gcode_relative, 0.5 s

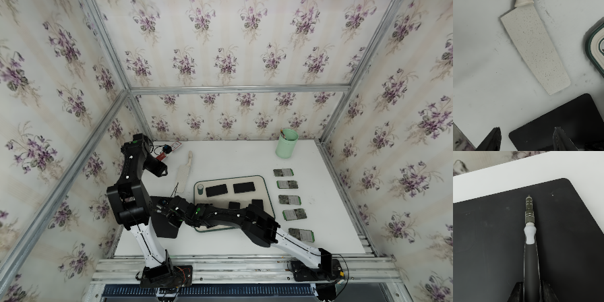R 252 334 29, 28 73 -63, 93 -36 0, 16. L 424 372 147, 23 -18 -96, -58 -81 1, 46. Camera -123 60 899, 67 -2 -75, -4 -100 -1

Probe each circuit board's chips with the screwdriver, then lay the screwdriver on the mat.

T1 G91 G1 X0.4 Y-0.7 Z-15.0 A-0.1 B0.0 C0.0 S0.0
T2 G91 G1 X-0.3 Y0.2 Z-0.1 A0.0 B0.0 C0.0 S45.5
